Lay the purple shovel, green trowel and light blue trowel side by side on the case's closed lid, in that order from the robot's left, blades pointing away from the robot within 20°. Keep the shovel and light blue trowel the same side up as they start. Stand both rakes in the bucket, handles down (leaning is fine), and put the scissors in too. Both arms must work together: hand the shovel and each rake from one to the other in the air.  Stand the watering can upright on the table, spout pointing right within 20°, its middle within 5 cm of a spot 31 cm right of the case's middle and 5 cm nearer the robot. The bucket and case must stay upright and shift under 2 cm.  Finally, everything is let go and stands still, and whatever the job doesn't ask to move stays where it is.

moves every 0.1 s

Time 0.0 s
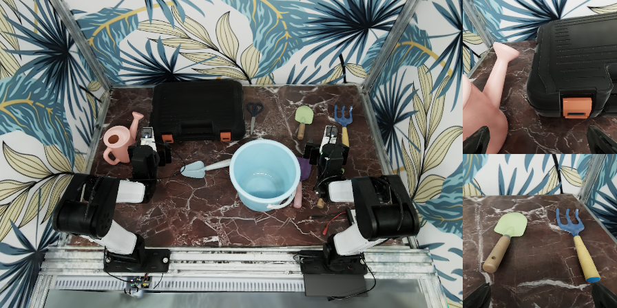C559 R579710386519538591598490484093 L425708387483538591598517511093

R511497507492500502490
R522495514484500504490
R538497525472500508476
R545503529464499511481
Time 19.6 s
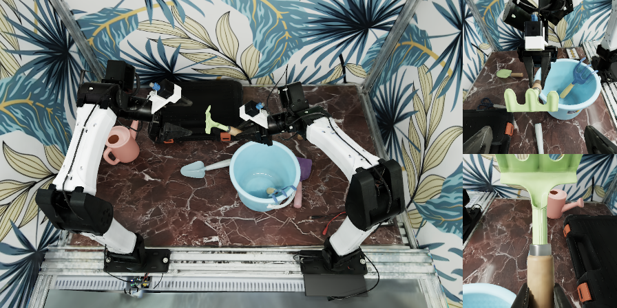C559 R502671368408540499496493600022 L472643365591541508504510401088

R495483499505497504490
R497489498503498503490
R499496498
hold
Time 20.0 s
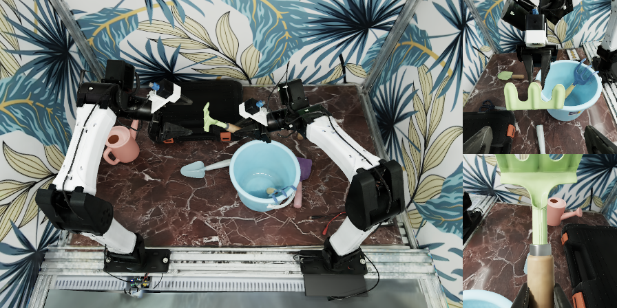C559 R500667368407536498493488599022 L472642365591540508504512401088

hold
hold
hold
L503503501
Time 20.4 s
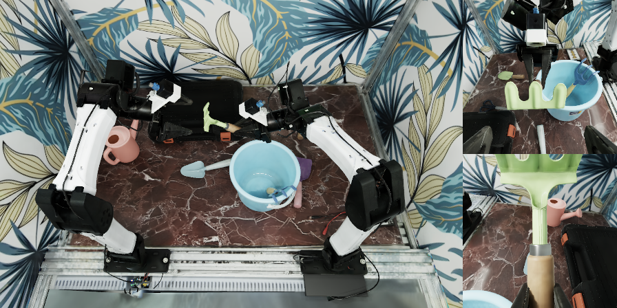C559 R500667368407536498493487599022 L472643365591540508504512401088

L507504503499499500500
L513506505
R500503500 L517507506499497501500
R500503500 L524507506
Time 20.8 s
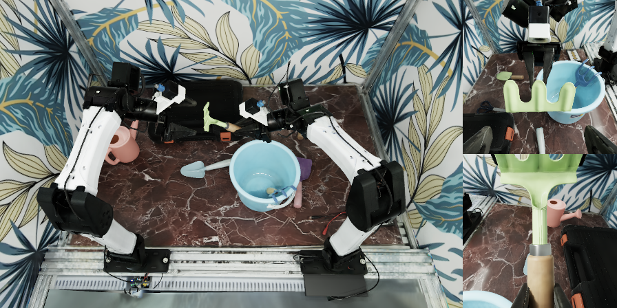C559 R500666368407536498493487599022 L475645366592539507504510401088

R500503500 L526508507501497502500
R501503500 L527508509501497502500
R501503500 L526509510501496501500
R501503500 L521506511502496501500
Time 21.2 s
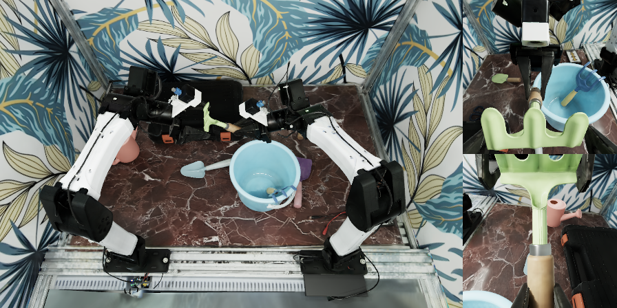C559 R500667368407536498493487599022 L484649366591540506503509400088

R500502500 L516504510502496501500
L508499509503496501500
L504499507502496501500
L502500505501497502500
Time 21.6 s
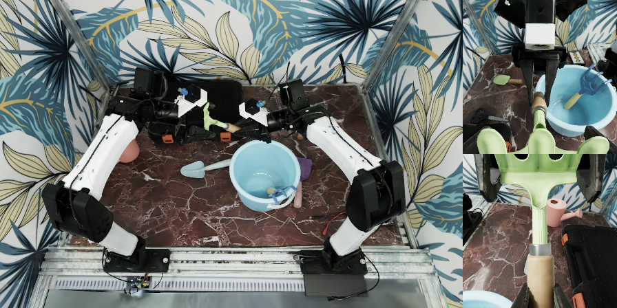C559 R500667368407536498493487599022 L486650368592539508504510401088

L502500504501497502500
L502499503501498502500
L502499503
L502499502501498501466
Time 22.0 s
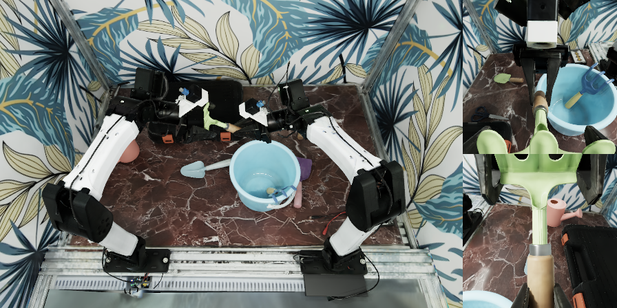C559 R500667368407536498493488599022 L487650368591541509505510401081

L501498502501499501466
L500498501501499500482
L500497502501499500487
L500497502501499500487
L500497502501499500487
L500497502
L500497502
L500497502
L500497502
L500497502
L500497502
L500498502
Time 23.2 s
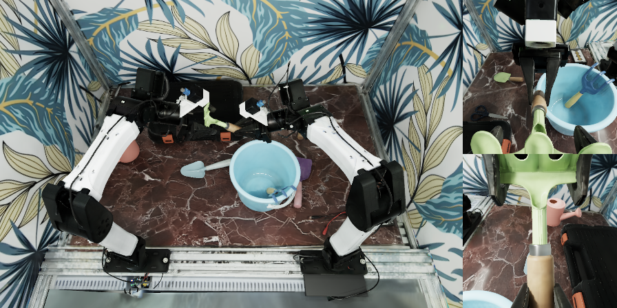C559 R500667368407536499494488599022 L487651368591541509506510401068

L500498502
L500498502
L500498502
L500498502
L500498502
L500498502
R500501500500500500526 L499498502
R500501500500500500526 L500498501
R500501500500500500521
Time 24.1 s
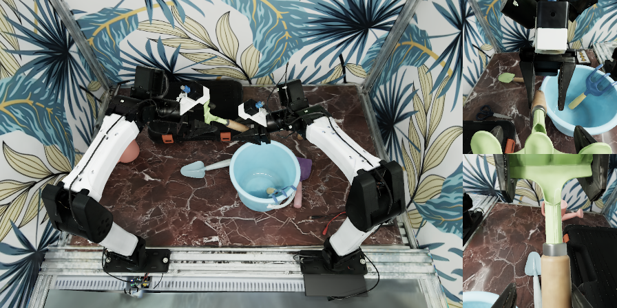C559 R500667367407536498493487599047 L487649369590541512508511401068

R503500503 L501504495
R503500503 L500504495
R502500503 L500504495
R510495502 L500504495
R518490502 L501504495
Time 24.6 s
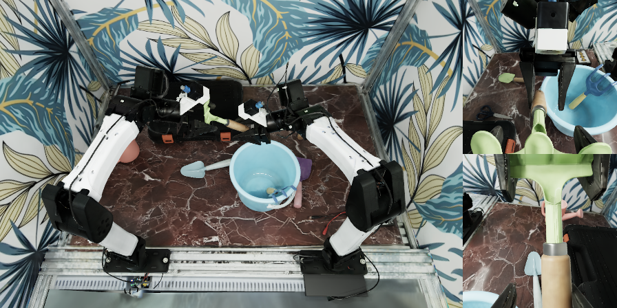C559 R501667368407537498493488599047 L487649369590541512508512401068

R529489504495503498500 L496502494
R537484508493505497500 L492500493
R536494518485512492508 L494499484491498504490
R533510526477517488508 L498497475485494507490
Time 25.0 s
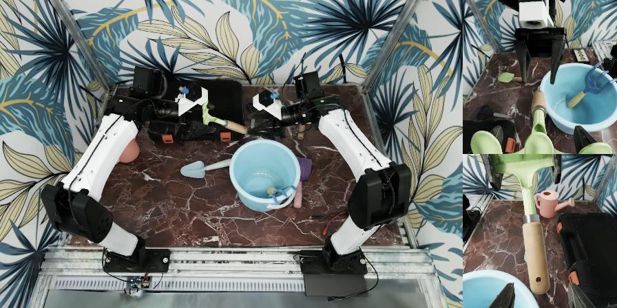C559 R511664371408540502500494600050 L486649369590541511507512401068

R530531536467522483512 L511494461477486512490
R530546546461527480508 L522494452471480516490
R535548550459531478511 L529496452467472518490
R540544550459534476507 L527501461465464520490
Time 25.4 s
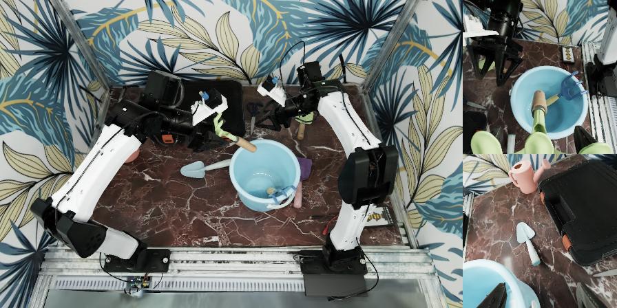C559 R520674386419558507528527592066 L496644352583555510516493402068

R544539546461536476511 L525508479466455520490
R546538541461537475508 L524512491469449520490
R550542529461538475512 L526517509473445516490
R553545520461539474508 L526520520477442514490
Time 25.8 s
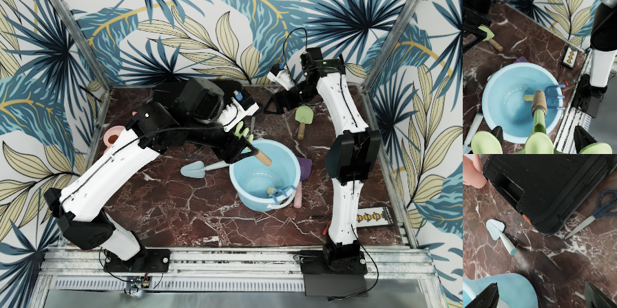C559 R532683401437577510563544564081 L510642344568570521551475418068

R556552499461540473511 L519519526483446510490
R558554484462540472508 L513514527489451506490
R557557463466538472507 L500511521494464505490
R555559454470537473500 L492508516497475504490
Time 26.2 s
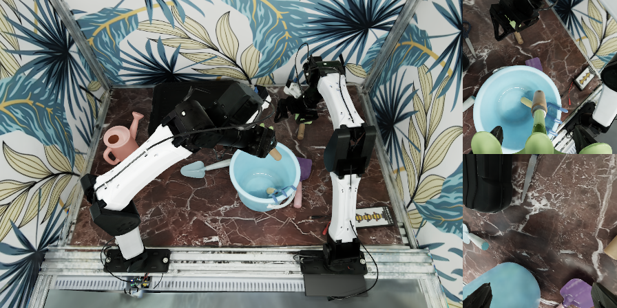C559 R546701395460591494590541518092 L518644348555576535577470444068

R551554445477533474500 L488507511498484504490
R547539451488530475500 L490507508499489504490
R539527462496524478500 L493507506500492504490
R533522472500519481500 L494506506500493504490
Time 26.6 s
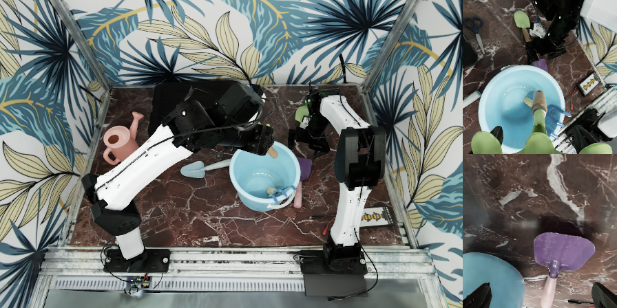C559 R558716373478595479597519486092 L516644349551577539582470452068

R522513491503513487500 L496505505500495504490
R515507502504508492500 L498505503500497503490
R510500510505505495500 L499505501
R508498508504503496500 L500504499
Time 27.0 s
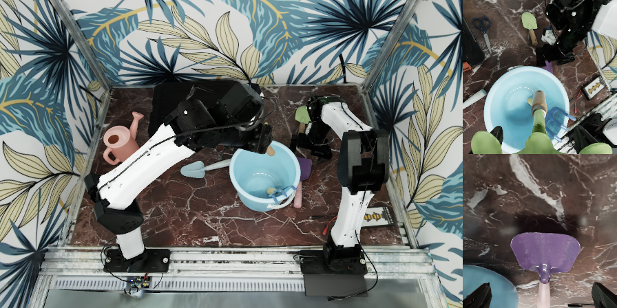C559 R560719371483597482597514479092 L516645351548578541585472455068

R507497505502502497500 L500503499
R507497503502502497500 L500503499
R505497503502502498500 L500503500
R504497502 L500503500
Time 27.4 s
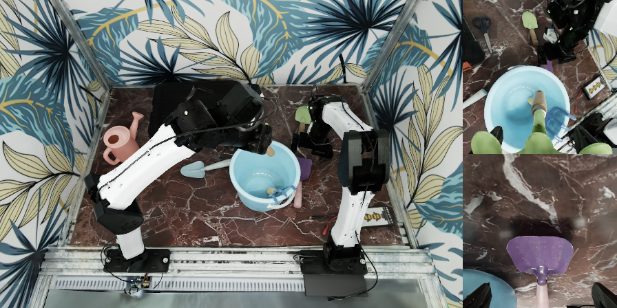C559 R562718372484597483597512478092 L515645350547578541585472455068

R502498501 L501502500
hold
hold
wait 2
R499505500499499500500 L505512503497501504490
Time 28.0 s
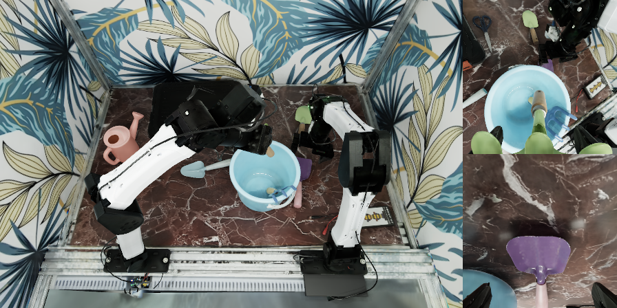C559 R562718372485598484597512477092 L516646351547578541585473455068

R498510500 L509524506494501508490
R497518500499498500500 L514542510490501513490
R497525499 L515554512488501517490
R497528499 L512561510488501517490
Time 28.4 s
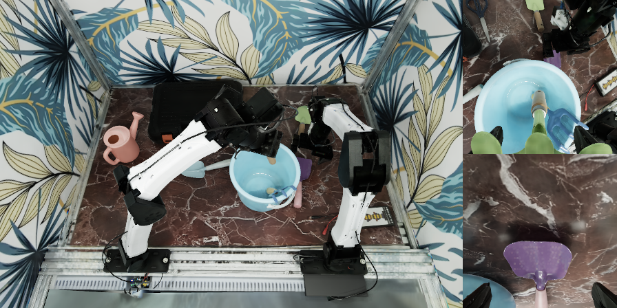C559 R562721372485598485597512478092 L523660354536587533588480456068

R497530499 L508562508488501515490
R496528499 L503560507490500514490
R496526499498498500500 L504559507491500512490
R496520499498498500500 L506557507491501512490
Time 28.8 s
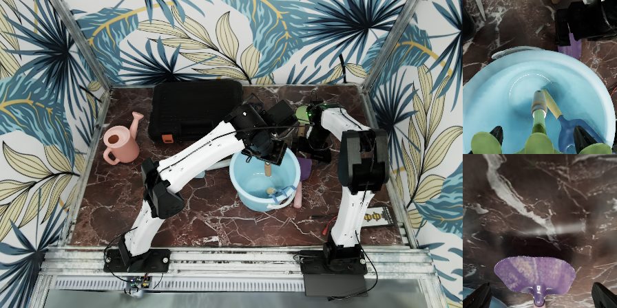C559 R562726372485598486597512478092 L525680356522595524590490458068

R496516499498498500500 L508554508491501511490
R496513498497498500500 L507542508493501509490
R496513497496498500500 L504529507494500507490
R496512496496498500500 L499515503495500505490
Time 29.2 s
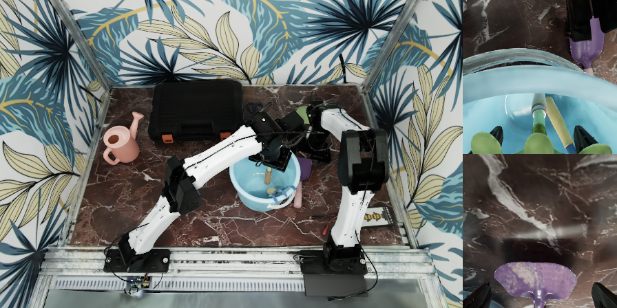C559 R562727373485598487597512478092 L530695359513598518591496458068

R496512496496498500500 L497508501496500504490
R497509497497498500460 L493505498496500504490
R498505498498499500460 L492503497497501503490
R500502500499499500478 L492502497497501503490
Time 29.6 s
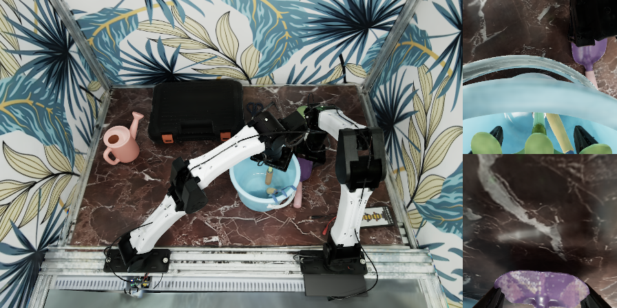C559 R561729372485598484597511478069 L530697359511598516591497458068

R500501500500499500484 L492501498497500503490
R500501500500499500484 L493498499
R500501500500500500484 L494499499
L493502498
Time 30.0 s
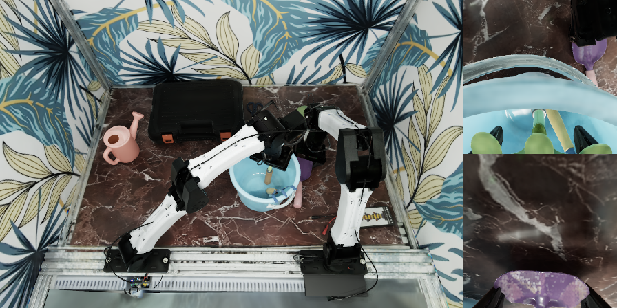C559 R561729372485598484597511479069 L530696360511598516591496459068

L495503498
R500490500 L498503498499501501514
R501479500 L500502499500501500512
R504464506501501499490 L500495500501501499509
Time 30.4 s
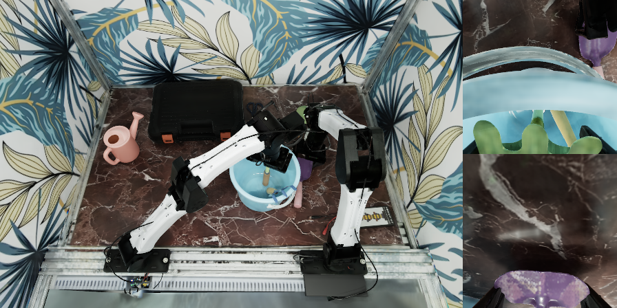C559 R561728372485597483597511479069 L528698359508599514591498458079

R507450512503501499490 L501483501502500497500
R518449530508505499490 L502463502506500491500
R529454541511509499490 L502450502509500487500
R538465555514517501490 L494441505513504487500
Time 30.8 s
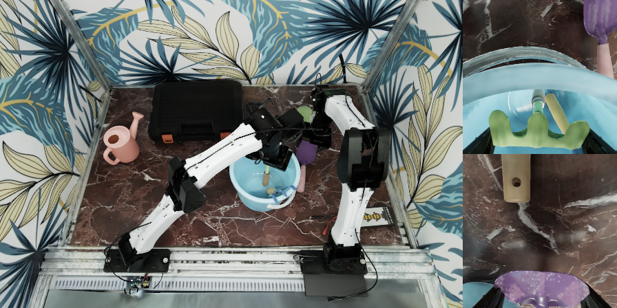C559 R566714385485599496596513476069 L527692359512598516590496458079

R540477563516522503490 L492422513519508483500
R520480563516529508490 L483413526525514484494
R499475563517535513490 L474414536529519488494
R466463553516537518490 L465429544533524494492
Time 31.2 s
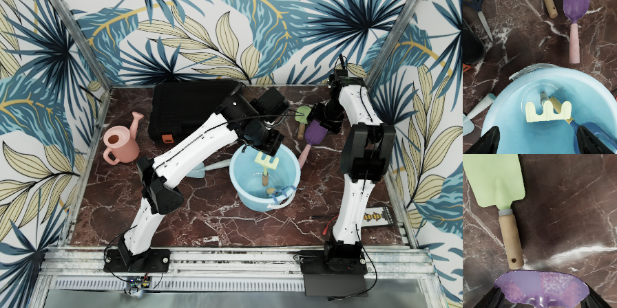C559 R574711403483598514586522453069 L521670365528591530583493445073

R441453544514537522490 L462443547536528497495
R423448528509533524490 L461466547538532499492
R415445518506530525490 L465477549541535497494
R417442510503528524490 L472493549542536495494
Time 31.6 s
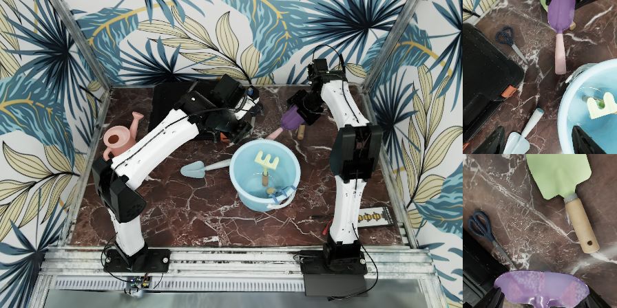C559 R551702411472593524565537434069 L502670377535583543565512425064

R421439505502526523490 L479502549543537493500
R434443502501523520490 L491502543540533492500
R445451499500519518490 L499497536537530491500
R470466499499514513490 L510478525530522490500
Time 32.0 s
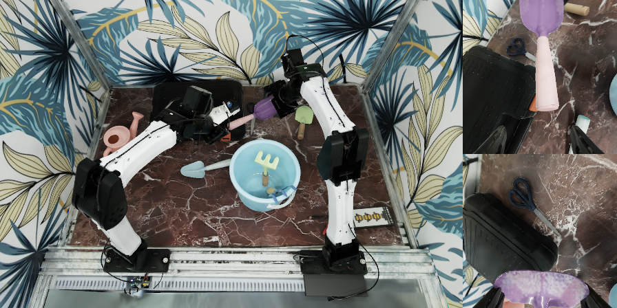C559 R528689411462587531547547425069 L491684389547573549544528415062

R488477501499510509490 L516464514524516490500
R499484503500507506490 L517459508519510491500
R502487504501506504490 L513465504514506492500
R502487505502504504490 L509470501510504493500
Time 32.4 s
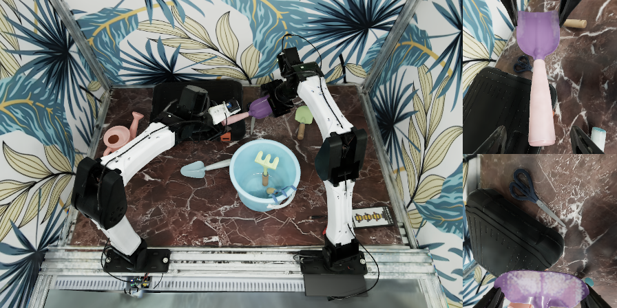C559 R526688411461587530541546421069 L493681392555565552538536415062

R502486505503503504490 L507473500508503494500
R501486505503502503490 L505477499507502495500
R500488504503501502490 L504486500505501497500
R499490503503501502490 L503495500
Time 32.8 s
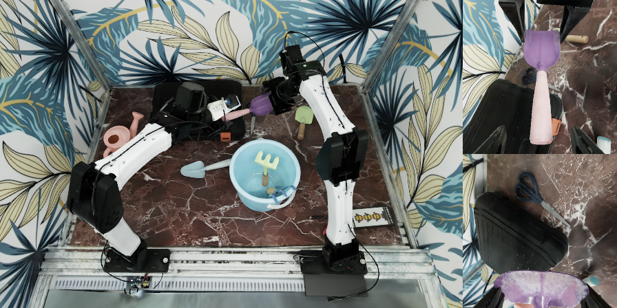C559 R527685412460586533538548421069 L495674392559558556538541417062

R499495500 L502503499
R499498499 L500506499
R500498499 L499505500
R500498499 L499504500
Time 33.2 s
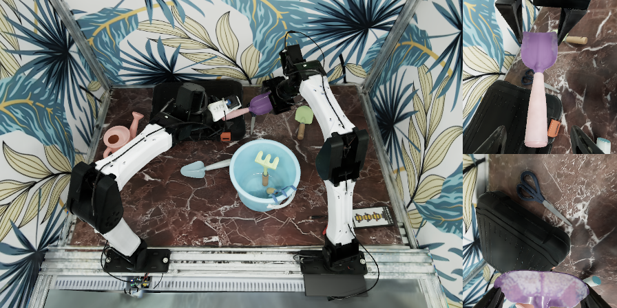C559 R527685412459585533537549421069 L495674391560558556538541417062

R500497498 L499503500
R500496499 L499503500
R500496499 L499503500
R500495499 L499503500
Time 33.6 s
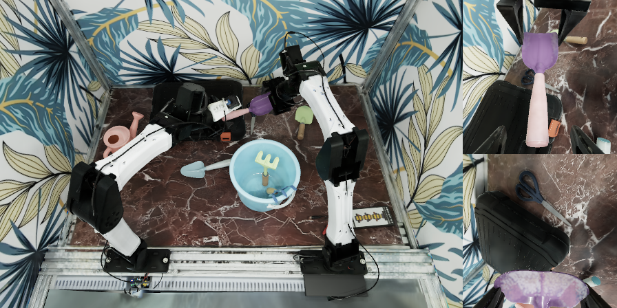C559 R527686412459585533537549421069 L495674391560558556538541417062

R501496499 L499503500
R501498500 L499503500
L499502501
L499502501
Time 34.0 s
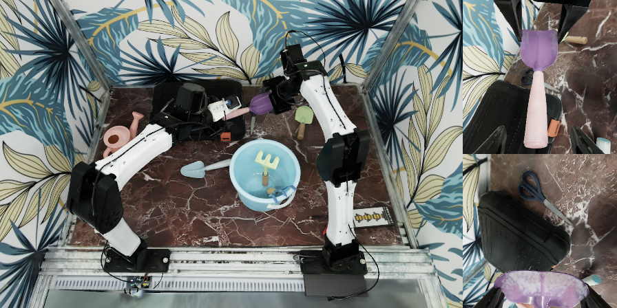C559 R527684412459585534537549421069 L495674391560558556538541417062

L499502501
L500502500
L500502500
hold
hold
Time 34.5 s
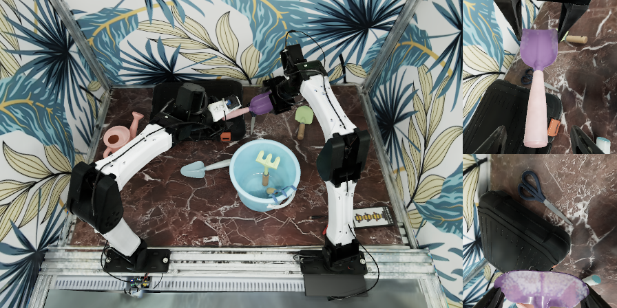C559 R527684412459585534537549421069 L495674391559558556538541417062

hold
L502503504500501499500
L504505507
L507509512500503499500
L510509516501503498500
L515506519503503497500
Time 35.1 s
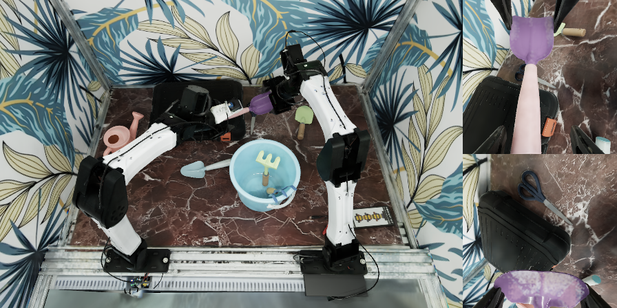C559 R527684412459585534537549421069 L496681393558562553536538415062

L519499521505503496500
L521495523506503495500
L522495523506502495500
L520494518506502496500
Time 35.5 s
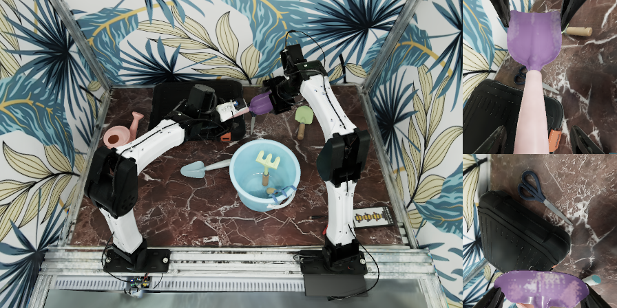C559 R527684412459585534537549421069 L500686398559562553536538415062

L518493514505502496500
L513489511505502496500
L509486510505501496500
L506485508505501496500
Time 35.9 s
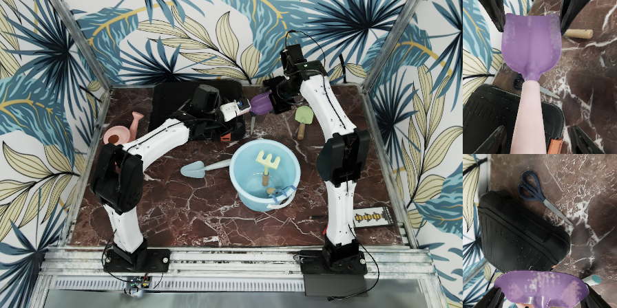C559 R527684412459585534537549421069 L503687400560561552535539415062

L506486507504501497500
L506487506504501497500
L505487506504501497500
L505490505503501497460
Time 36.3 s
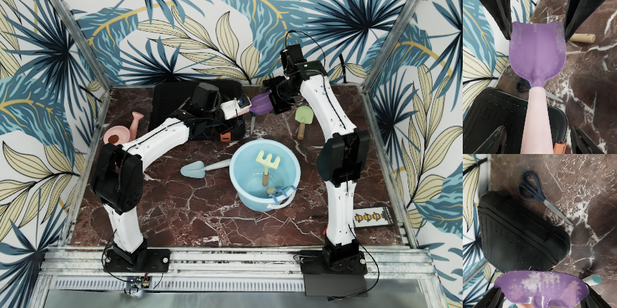C559 R527684412459585534537549421069 L503685401560559554536540416053

L504494503502501498460
L502497501501501499460
L501498501500500499477
R499502499 L500498501500500500479
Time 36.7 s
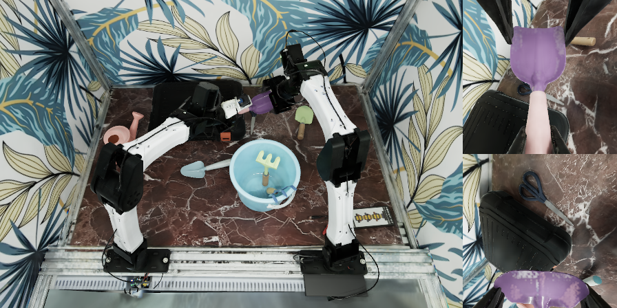C559 R527684412459584535537550422069 L504684401561558554536541416021

R499501499 L500499501500500500479
R500502499 L500498500500500500479
R501502499
R500502498
R500502498
R500502498
R501502499
R500502499
R500502499
R500502499
R501502499
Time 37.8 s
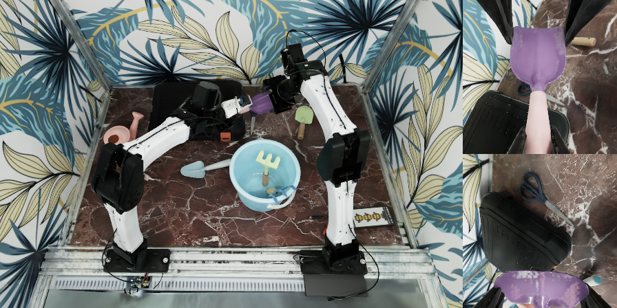C559 R527684413459584535537550422069 L504684402561558554536541416021

R501502499
hold
R500502499
hold
R500502499499499499516
R500502499499499499516
R500501499499500500513
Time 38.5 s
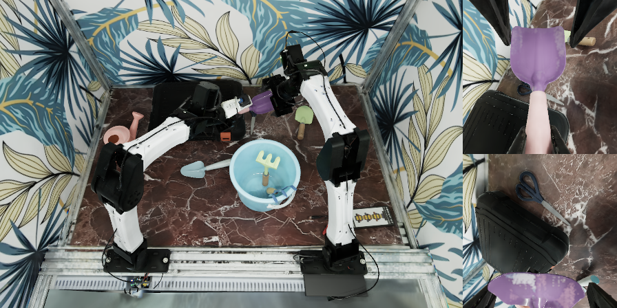C559 R527685412460585533537548421084 L504684401561558554535540416021

R500498502
R500495502
R499495502
R502487499
R505479496
R512472498505497500500 L496497498
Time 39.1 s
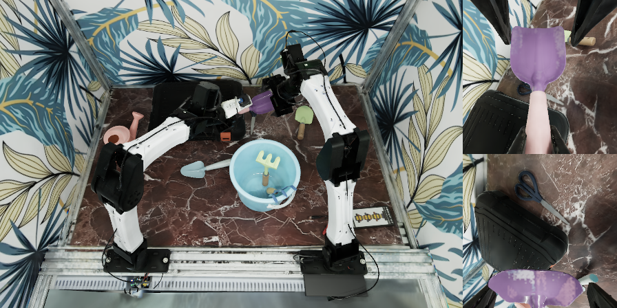C559 R527683411459585533538548421084 L504684401561558554535540416021

R519468501508494499500 L492494495500499499490
R529484519516486496500 L479494497499493497490
R535498536523479493500 L467496500498487495490
R534514552530472489500 L452503510495476491490
